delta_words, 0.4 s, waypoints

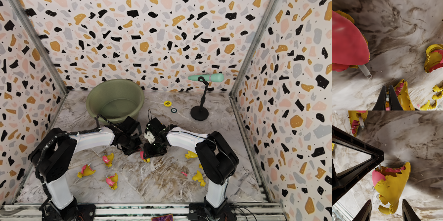R -61 824 402, -44 90 -3, 82 42 38, 43. L -115 843 449, 38 91 17, 80 -41 44, 3. Camera 876, 2 76 65, 100 -3 0

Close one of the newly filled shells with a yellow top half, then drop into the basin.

R right 3 up 12 away 2 tipleft 1 open 1 L right 0 tipaway 0 close 3
